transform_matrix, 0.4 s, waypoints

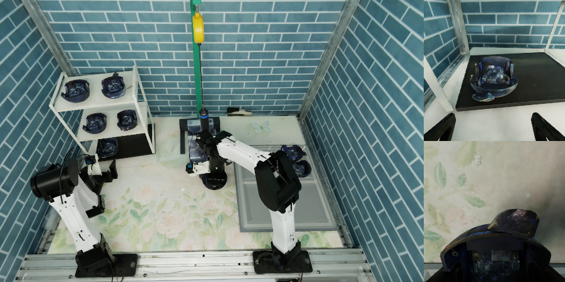R 297 -73 82, -3 6 -100, 100 -3 -3, 76. L 406 420 51, 98 7 -19, 7 -100 0, 89. Camera -148 -47 896, 62 -2 -78, -2 -100 1
right matrix: 0.032 0.999 -0.032 0.297 0.998 -0.030 0.063 -0.073 0.062 -0.034 -0.998 0.082; gripper: 0.076
left matrix: 0.188 0.071 0.980 0.406 0.012 -0.998 0.070 0.420 0.982 -0.001 -0.188 0.051; gripper: 0.089

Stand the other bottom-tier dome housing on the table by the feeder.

right matrix: 0.453 0.891 0.027 0.275 0.888 -0.453 0.071 -0.237 0.075 -0.008 -0.997 0.093; gripper: 0.064
left gripper: 0.090
